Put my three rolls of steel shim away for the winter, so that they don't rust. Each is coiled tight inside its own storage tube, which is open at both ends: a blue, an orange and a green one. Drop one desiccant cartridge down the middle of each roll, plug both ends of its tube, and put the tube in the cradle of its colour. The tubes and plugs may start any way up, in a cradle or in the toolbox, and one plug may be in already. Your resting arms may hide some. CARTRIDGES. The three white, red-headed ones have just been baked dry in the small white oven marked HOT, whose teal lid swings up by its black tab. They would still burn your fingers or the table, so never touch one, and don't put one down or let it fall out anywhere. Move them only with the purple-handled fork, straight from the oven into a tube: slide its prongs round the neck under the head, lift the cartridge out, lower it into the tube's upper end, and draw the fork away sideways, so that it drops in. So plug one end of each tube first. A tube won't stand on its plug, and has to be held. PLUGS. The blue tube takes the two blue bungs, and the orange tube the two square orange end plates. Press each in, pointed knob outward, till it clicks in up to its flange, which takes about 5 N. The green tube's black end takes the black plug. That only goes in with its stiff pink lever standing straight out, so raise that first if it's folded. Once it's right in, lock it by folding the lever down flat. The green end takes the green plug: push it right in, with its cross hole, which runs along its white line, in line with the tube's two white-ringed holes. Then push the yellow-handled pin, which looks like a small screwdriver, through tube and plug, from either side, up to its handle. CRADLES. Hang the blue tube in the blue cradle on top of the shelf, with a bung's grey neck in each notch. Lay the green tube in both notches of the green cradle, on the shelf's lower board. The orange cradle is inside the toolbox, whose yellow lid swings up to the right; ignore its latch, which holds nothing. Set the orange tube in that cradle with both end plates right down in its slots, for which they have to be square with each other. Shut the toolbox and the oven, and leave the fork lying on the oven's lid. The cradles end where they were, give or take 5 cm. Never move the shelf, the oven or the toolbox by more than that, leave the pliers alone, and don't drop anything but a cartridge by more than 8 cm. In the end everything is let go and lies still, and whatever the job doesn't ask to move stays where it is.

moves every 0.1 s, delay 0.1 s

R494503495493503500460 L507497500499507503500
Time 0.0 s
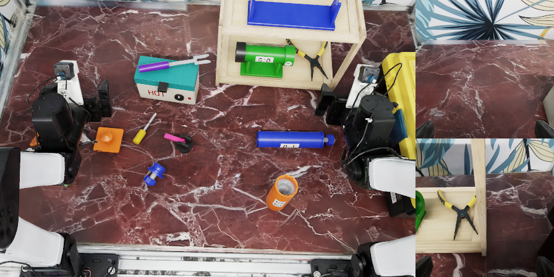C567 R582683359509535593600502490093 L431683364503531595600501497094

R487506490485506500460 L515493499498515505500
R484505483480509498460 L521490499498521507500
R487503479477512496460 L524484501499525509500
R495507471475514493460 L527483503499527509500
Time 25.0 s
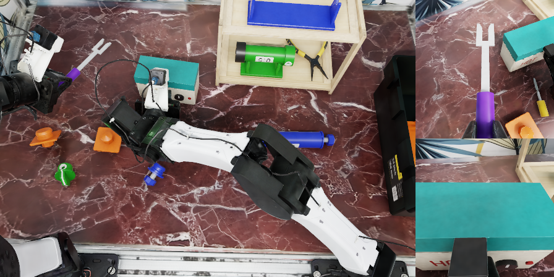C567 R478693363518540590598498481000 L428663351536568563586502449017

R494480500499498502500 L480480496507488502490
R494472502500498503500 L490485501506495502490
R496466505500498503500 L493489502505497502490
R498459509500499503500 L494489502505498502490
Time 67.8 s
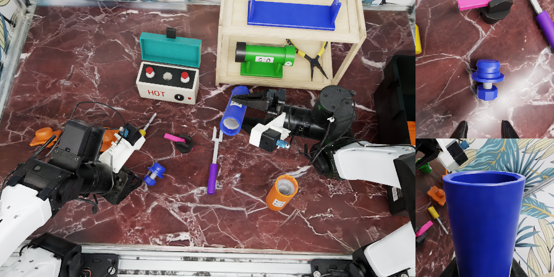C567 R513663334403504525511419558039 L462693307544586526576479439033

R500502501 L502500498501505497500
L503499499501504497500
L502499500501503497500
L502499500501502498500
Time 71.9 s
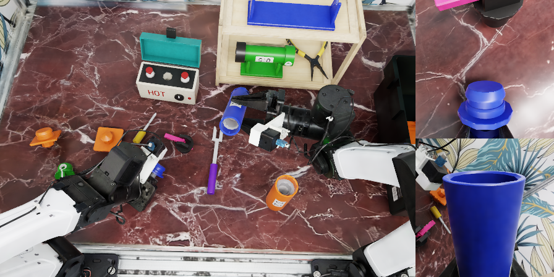C567 R513664334403505524511420560039 L469705311531585542579501439026

L501499501500500500476
L501499501500500499475
hold
hold
L502499500
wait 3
R504498503503502501490 L501494500
R509495507505503501490 L501488500
R508496506504503501490 L501481500
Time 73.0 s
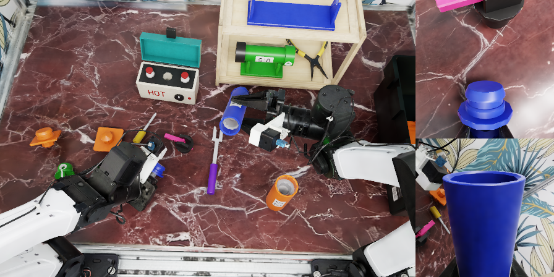C567 R514663334403504525511420559039 L469705311531585542580501439026

R506498504503502500490 L502476500
L503471499497499499490
L504470497493498498490
L510473495487495495490
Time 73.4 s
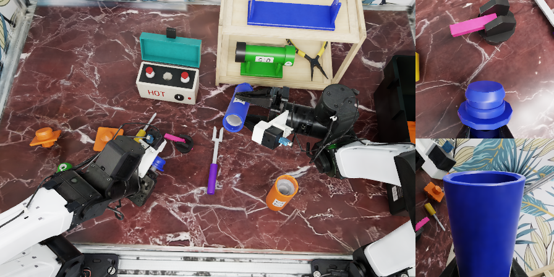C567 R515663336404503527513419557039 L471697313533583544580500440026

L514479494482493492490
L517484492478492491490
L519486490475492490490
L522481488475492489490
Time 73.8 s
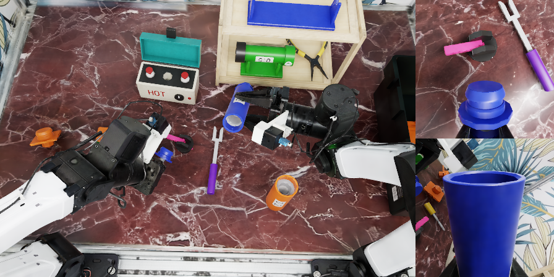C567 R515663336404503527513418556039 L477688313538586535583485445026

L524476487475491489490
L524473485474491489490
L524473484474492489490
L523472483473492489490
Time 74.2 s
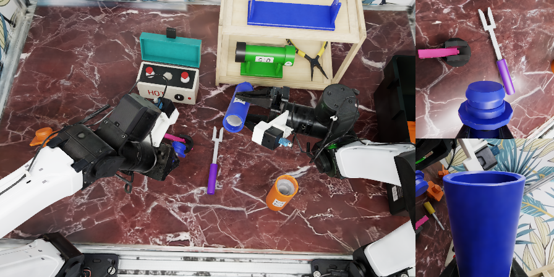C567 R515663336404503527513418556039 L485680313546586521584465458026

L523471481473492489490
L523469481473492489490
L523468481472492489490
L523468481472493489490
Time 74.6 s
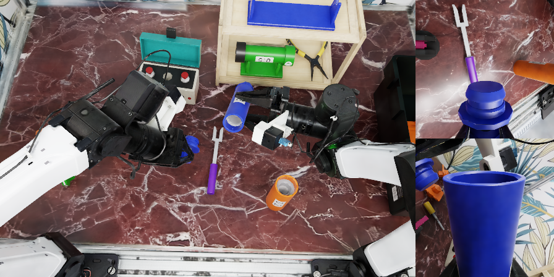C567 R515663336404503527513418556039 L492669311556583507581447475026

L523468481472494489490
L522467481472494490490
L522467482471494490490
L522466483471495490490
